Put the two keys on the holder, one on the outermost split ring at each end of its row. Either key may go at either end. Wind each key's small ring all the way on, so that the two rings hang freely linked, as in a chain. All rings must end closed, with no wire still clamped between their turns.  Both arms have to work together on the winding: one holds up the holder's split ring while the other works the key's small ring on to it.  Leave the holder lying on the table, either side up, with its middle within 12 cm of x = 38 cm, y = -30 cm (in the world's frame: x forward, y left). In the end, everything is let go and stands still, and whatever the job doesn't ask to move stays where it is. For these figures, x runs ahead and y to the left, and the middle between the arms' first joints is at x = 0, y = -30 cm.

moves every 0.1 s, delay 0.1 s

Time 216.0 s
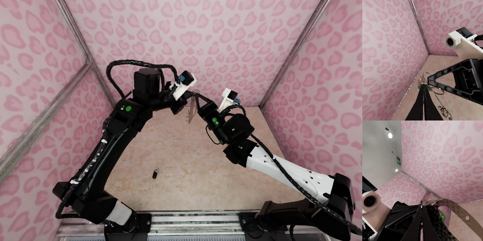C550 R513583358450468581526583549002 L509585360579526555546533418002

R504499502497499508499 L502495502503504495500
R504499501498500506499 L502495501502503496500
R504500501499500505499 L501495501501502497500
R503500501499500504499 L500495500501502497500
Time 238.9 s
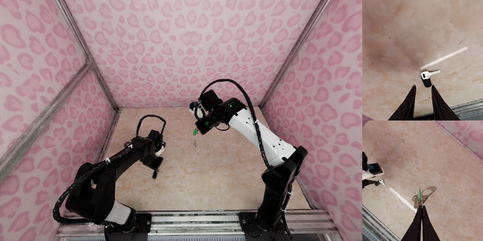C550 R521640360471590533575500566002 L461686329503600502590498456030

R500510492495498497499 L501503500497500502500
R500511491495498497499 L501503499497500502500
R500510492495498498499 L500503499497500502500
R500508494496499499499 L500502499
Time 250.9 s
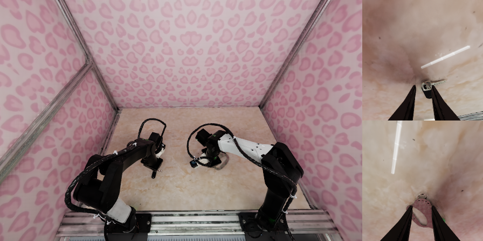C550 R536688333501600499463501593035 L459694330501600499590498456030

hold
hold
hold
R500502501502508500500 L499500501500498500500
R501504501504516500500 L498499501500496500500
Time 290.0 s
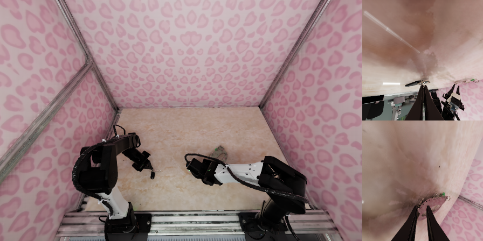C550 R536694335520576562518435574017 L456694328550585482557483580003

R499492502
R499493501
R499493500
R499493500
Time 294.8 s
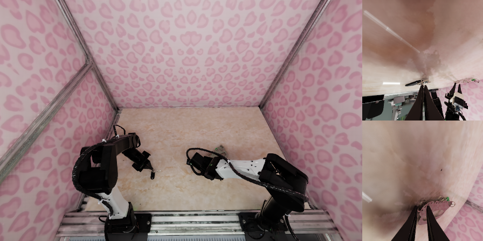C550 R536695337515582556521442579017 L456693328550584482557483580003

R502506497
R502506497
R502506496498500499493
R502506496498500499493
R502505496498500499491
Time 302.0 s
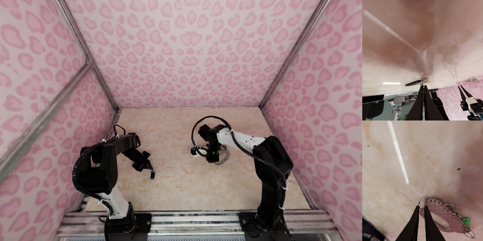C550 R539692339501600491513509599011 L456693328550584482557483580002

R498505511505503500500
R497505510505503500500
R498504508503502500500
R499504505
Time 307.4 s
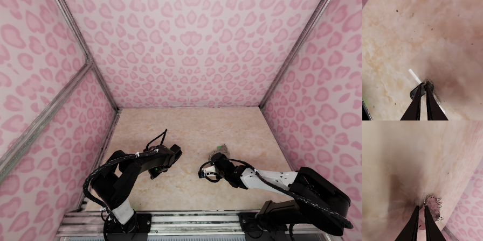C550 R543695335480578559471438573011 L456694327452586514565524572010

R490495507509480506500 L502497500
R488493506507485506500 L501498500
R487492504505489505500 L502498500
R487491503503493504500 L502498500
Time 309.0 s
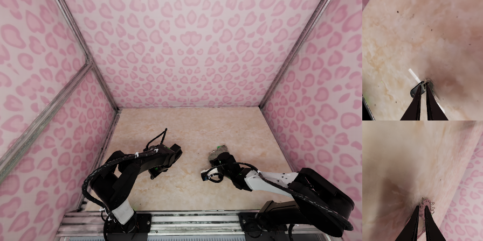C550 R540693337466572560464431562011 L456693327452587514565524573005

R500503503503492502500 L502502501
R499504502503490502500 L501502502
R497505502503489502500 L501503501
R496506502503488502500 L500503500
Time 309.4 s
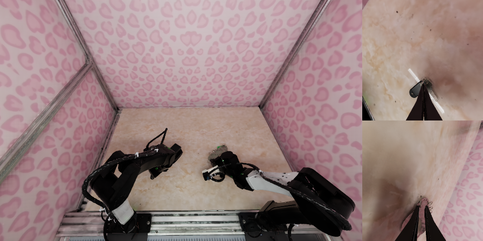C550 R541693339460569561462427557011 L457693327453587515565523573000

R495506500502490501500 L500503500
R495505498501493501500 L500503500
R496504497500495500500 L500503500
R498505497 L500503500
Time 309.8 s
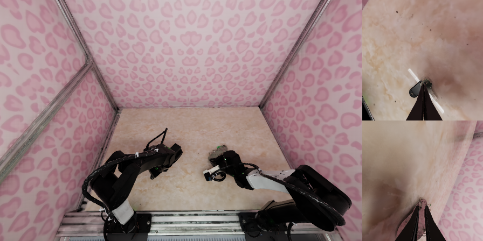C550 R540693340454566559459425552011 L457693327453587515565523573000

R499507497 L500503500
R500507497 L500503500
R501506498
R501504498
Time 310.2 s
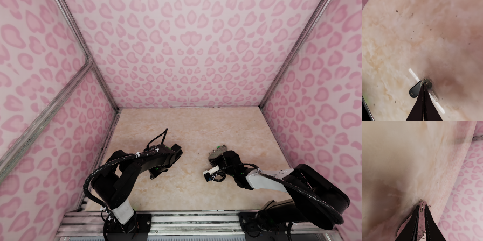C550 R540694339454567558458426552011 L457693327452587514564524573000

R501502499
hold
hold
hold
hold
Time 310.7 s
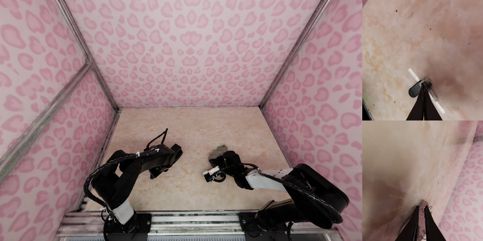C550 R540694339454567558458426552011 L457693327452587514565524573000

hold
R500500501496505498488 L500498499504500498500
R500500502493509495488 L500496498507500496500
R500499504490513493500 L499496497510499495500
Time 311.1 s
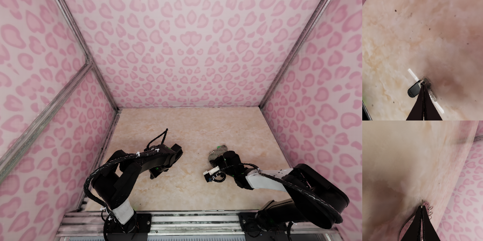C550 R540695339455569557458427554002 L457694327453587516565522573000

R501499504488516491500 L499495497513499494500
R503500502491514493500 L499496499514499494500
R505502500493510495499 L499498500515499494500
R506504498495507496499 L499497503512499496500
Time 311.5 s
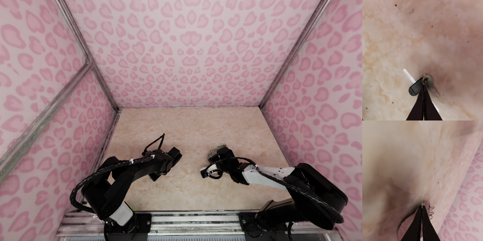C550 R540694340465576555460434564002 L457694324459588523566511575000

R504501500497505498499 L499496505509500498500
R502500501498504498499 L499495507507500500500
R502500500499503498498 L497495505505500501500
R501500500499502498499 L496495503504500501500
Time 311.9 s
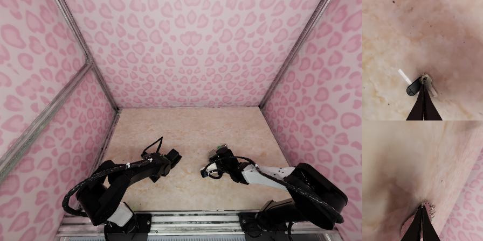C550 R540694340467577555461436566002 L458694325461588527565505575000

L495495502504500501500
L496496502503500501500
L497497502
L498499502
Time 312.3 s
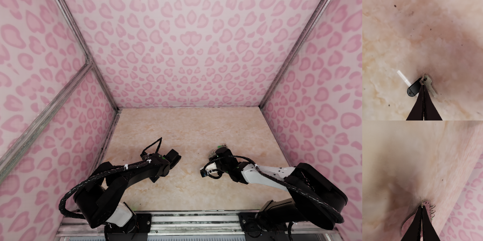C550 R541694340469578555461437567002 L457693326461587530565503576000

hold
hold
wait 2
L500500499500500500512
L500500499500500500512
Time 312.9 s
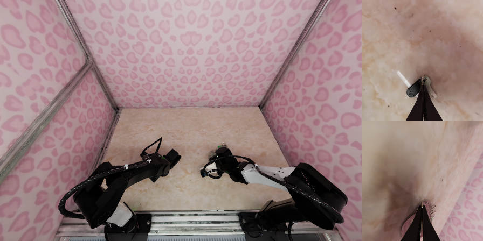C550 R541694340469578555461437567002 L457693326461587531565503576005

L500500499500500500507
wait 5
L499501500
L499502500
L499503500
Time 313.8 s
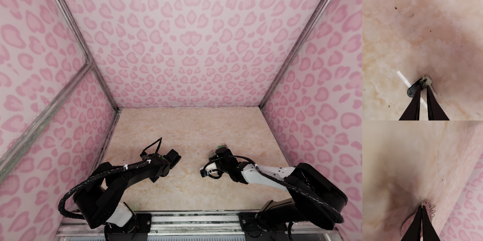C550 R541694340469578555461437567002 L457693325460587530565503576012

L499503501
L499502502
L499502502
L499501502
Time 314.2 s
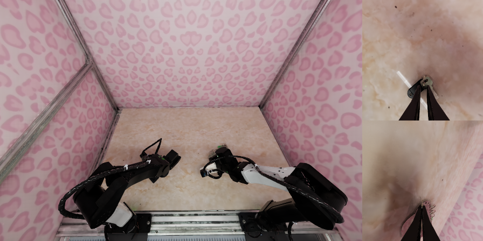C550 R541694340469578555461437567002 L457693326461587531565503576012

hold
hold
hold
hold
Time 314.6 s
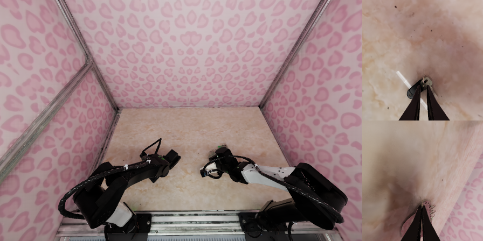C550 R541694340469578555461437567002 L457693326461587531565502576012

hold
hold
hold
L499502500498500499500
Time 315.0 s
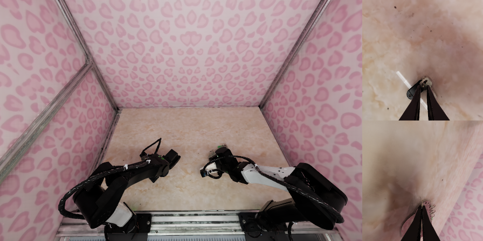C550 R541694340469578555461437567002 L457693326461587531565503576012

L499503501498500498500
L498503501497500497500
L500504500496501496500
L502504498496501496500
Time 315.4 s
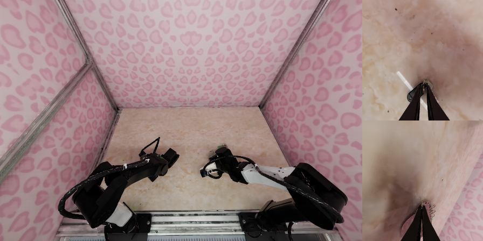C550 R541694340469578555461437567002 L455694327460587530565503576012

L504503497497501496500
L505503497498501496500
L505502497498500496500
L505502498498500496500
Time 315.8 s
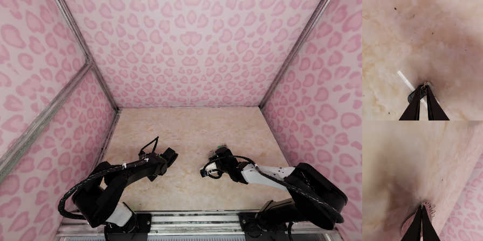C550 R541694340469578555461437567002 L455694327461588529565504576012

L505501499499500497500
L504500500
L503499500
L502499501
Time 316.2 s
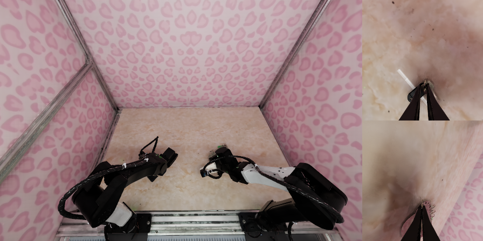C550 R541694340469578555461437567002 L455695326463589527565504576012

L501499501
hold
hold
hold
L501499500
L502499500
L502499500
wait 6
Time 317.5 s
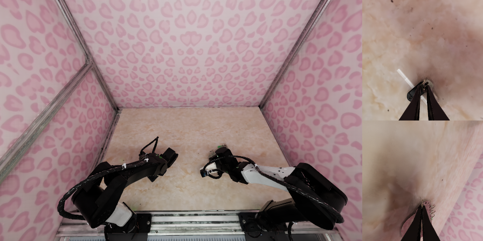C550 R541694340469578555461437567002 L456695326464589528566503575012

hold
hold
hold
hold
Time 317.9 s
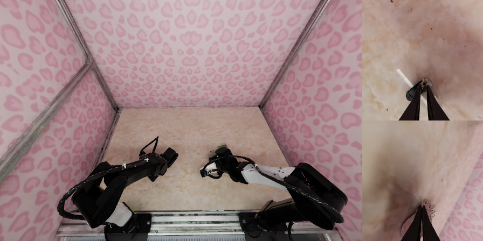C550 R541694340469578555461437567002 L456694326464589528565503576012

L499500499499500501495
L499499499500500500495
L499499499500500500495
hold
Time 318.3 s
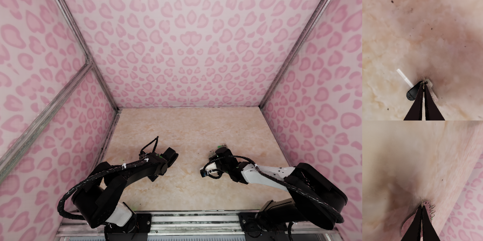C550 R541694340469578555461437567002 L456694326464589527565503576002

hold
hold
hold
hold
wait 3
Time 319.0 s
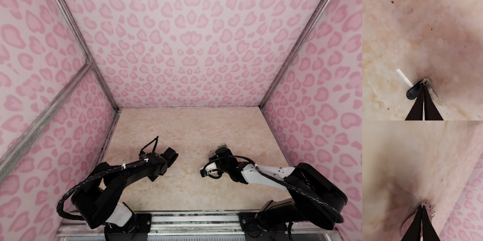C550 R541694340469578555461437567002 L456694326464589528565503576002

L499501499
L499501499
L499501499
L499502499
L499501499
L499501499
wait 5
R500496500 L500497500
R500492500 L500494500
R501485500 L500489500
R501478501 L500485501
R502471503 L502481502
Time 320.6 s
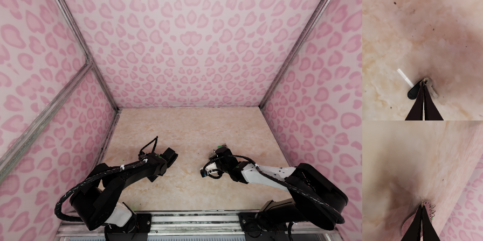C550 R541694339471579553460439569002 L455693325464589527565504576002

R501464507503500502499 L503478504
R502464509503501503499 L503479504
R502466509503500503499 L502481502
R502474508503500502499 L501487502
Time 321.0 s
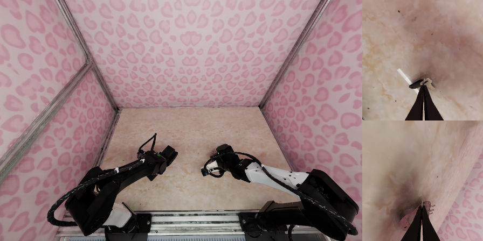C550 R542687340471580553459439568002 L456688325464589527565503576002

R501480507503500502499 L501491502
R499484506503500503499 L502494503
R498484507503501504499 L503494504
R497482509504501504499 L504494504
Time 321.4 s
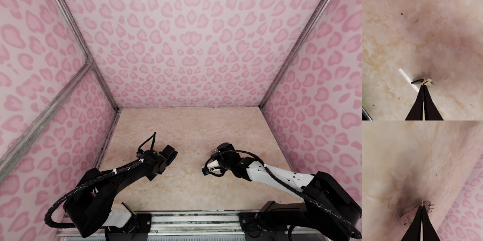C550 R543686339472581551458441569002 L455687325463589526565504576002

R497482509505501504499 L504494505
R497483509505501504499 L503495504
R498489506503500503499 L502498502
R498494504
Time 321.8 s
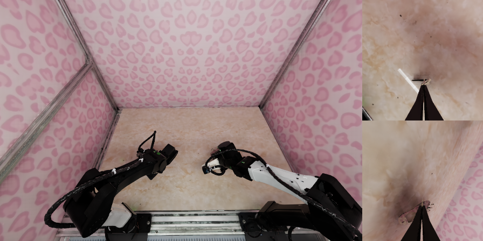C550 R542683341470579554460438568002 L456685326464589527565503576002

R498497502
R498499501
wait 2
R501494503500501504499 L502492502501504501500
R504488505500502508499 L503485503502507501500
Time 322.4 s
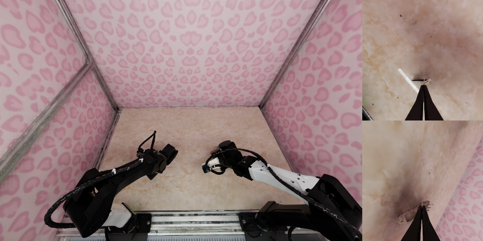C550 R542682341469578554461437568002 L456685326464589527565503576002

R509477509499503514499 L505471505503514503500
R512468512499503519499 L505462506504519505500
R512463512497503523499 L506456508505523507500
R510464509495502525499 L506455509505525509500
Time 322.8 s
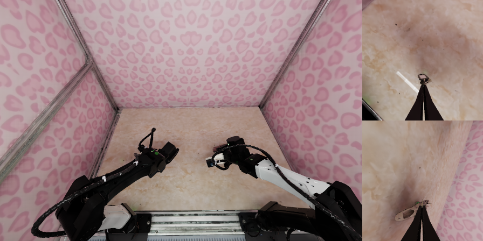C550 R547672347460571558475430567002 L459674328470588537576498565002

R506465505493501527499 L508457510505526510500
R503464503493501528499 L511458512505526510500
R500462501493501528499 L513458514506526510500
R497459501493501529499 L515458516506526510500
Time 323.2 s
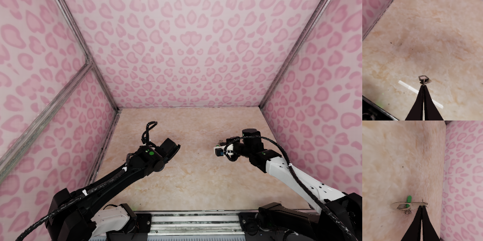C550 R552661351447560560497428569002 L464661330476584549589500545002

R495457501493501529499 L517457517507526510500
R494455502493501530499 L518457518507526509500
R491453502494501530499 L520458519508527509500
R489450502495502530499 L521458519508527509500
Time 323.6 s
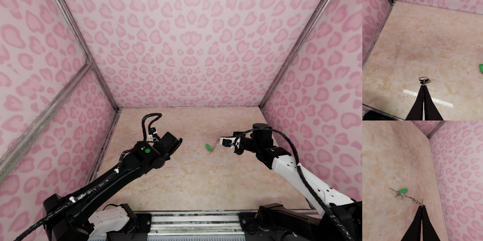C550 R552649353435547559518433572002 L469648334484579559598503521002

R485448501496503530499 L524457520508527508500
R483447500496503531499 L527456521508527506500
R479447498497503531499 L530458522508528506500
R476449497497504531499 L532462522507528506500
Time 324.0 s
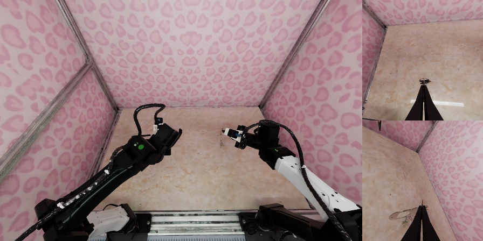C550 R549636355428530562538443572002 L475633339495574567600509497002

R471452494497503531499 L534464523507529506500
R471456494496505530499 L536462524508529504500
R474462496495506530499 L537461526508529503500
R476464498494508530499 L539460527509529503500
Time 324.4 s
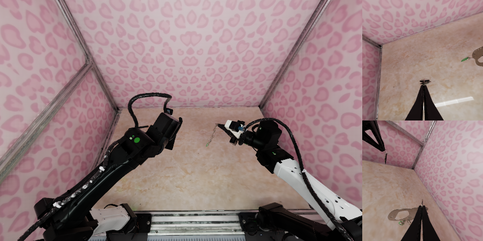C550 R538622351422511561551456573002 L482622343508571570595516473002

R478464500494509530499 L541461527509529503500
R478462502495510530499 L541462526509529503500
R479463505495510531499 L541463526509529503500
R479464508495511531499 L541465525509529503500
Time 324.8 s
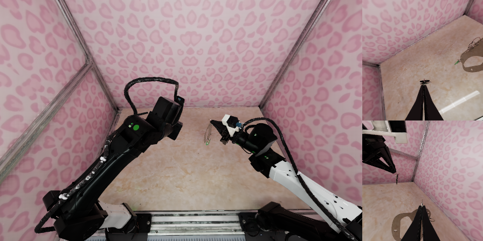C550 R528611349423494564563473573002 L492610350523567570584522451002

R480465511495511530499 L541469524508529503500
R482461512496511530499 L540471522508528503500
R487458512499511528499 L536475520507525503500
R491459511500510526499 L533479517506522502500
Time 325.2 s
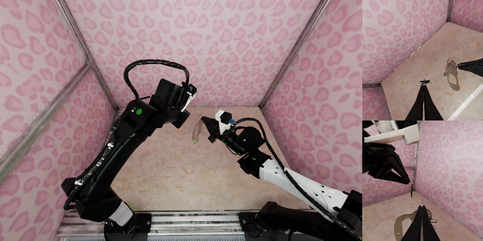C550 R518604351431480569571494570002 L502600356538564567568530433002

R496468509500509522499 L526485513505518501500
R499474507500507518499 L521489510504515501500
R502481505500506514499 L515494507503511500500
R503486504500504510499 L512495507503507499500
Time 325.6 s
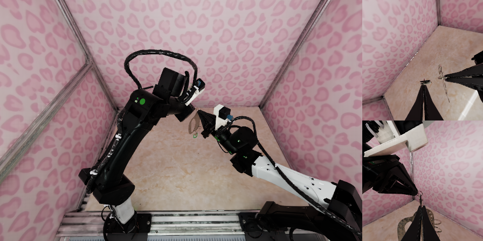C550 R516599352437473573575503566002 L506597358543564564560533427002

R503489503501503508499 L510497507502505498500
R502491502501502506499 L510496508503504497500
R501492502501502506499 L511495510504504496500
R501493502501502505499 L510495510504503496500
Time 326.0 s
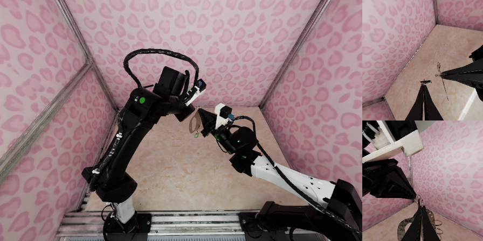C550 R516598353439471574576505565002 L506598357544565562557533425002

R500494501500501504499 L510495510504503496500
R500495500500501503499 L509494509504502496500
R500496499 L507496507503501497500
L505498505
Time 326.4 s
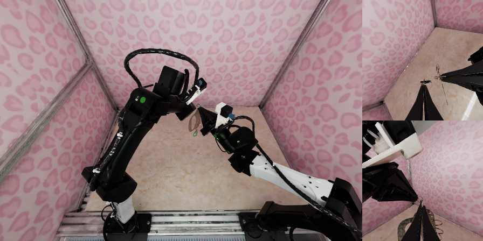C550 R516596353441468574576508564002 L508597359547562562557533424002

L502499503
R500502501
hold
hold
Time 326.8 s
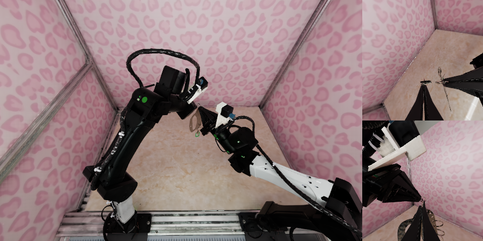C550 R516596353441468574577508564002 L509596360548561563557533425002

R499502500
hold
hold
hold
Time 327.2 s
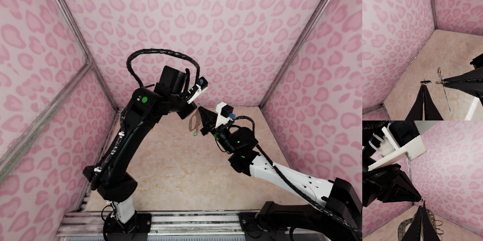C550 R516596353441468574577508564002 L509597360548561563557533425002

hold
hold
hold
hold
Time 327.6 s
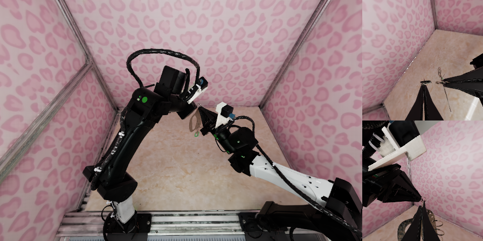C550 R516596353441468574577508564002 L509597360548561563557533425002

hold
hold
hold
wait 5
R499500501499502501499
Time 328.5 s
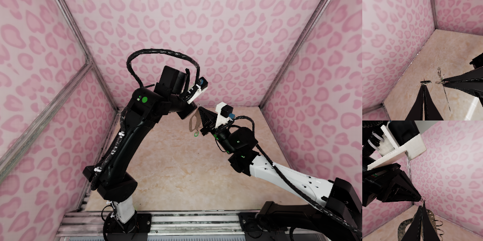C550 R516596353441468575577508564002 L509597360547562563557533425002

R497501503498505503499
R496500504496508504499
R498498506496510505499
R502494507496512506499
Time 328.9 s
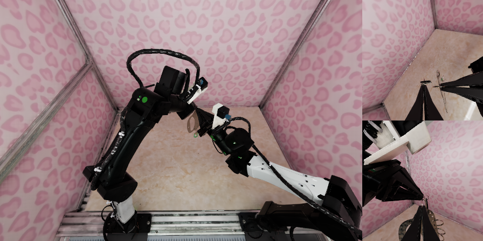C550 R513598353444470577578511561002 L509597359547562563557533425002

R504494508496513507499
R505496507497510505499
R506498506498507504499
R507497504499505503499
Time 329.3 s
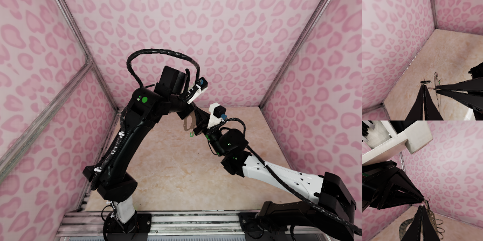C550 R513598355452471583583515554002 L509597359547562563557533425002

R506496502500503502499
R504495501
R503495501
R503495500
